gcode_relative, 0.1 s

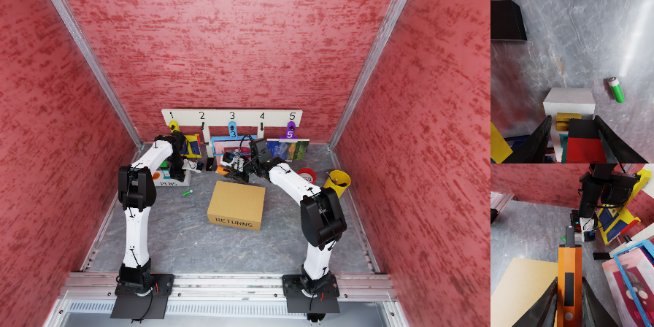R 379 11 205, 19 84 -52, 98 -10 19, 28. L 469 249 60, 6 0 -100, -100 -1 -6, 62. Camera -125 -63 881, 63 0 -77, 1 -100 0

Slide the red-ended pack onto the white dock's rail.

T1 G91 G1 X0.0 Y0.0 Z0.0 A0.0 B0.0 C0.0 S0.0
T2 G91 G1 X1.0 Y0.0 Z0.1 A0.0 B-0.2 C0.1 S26.8
